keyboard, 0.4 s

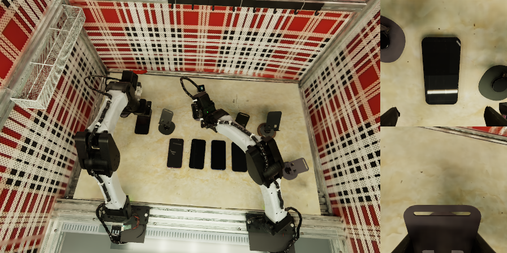R 60 833 502, -13 70 70, 98 -2 20, 58. L -235 802 449, 2 98 18, 100 -1 -7, 94. Camera 915, 1 91 42, 100 -1 0

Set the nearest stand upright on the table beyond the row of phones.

R> x25 L> x1
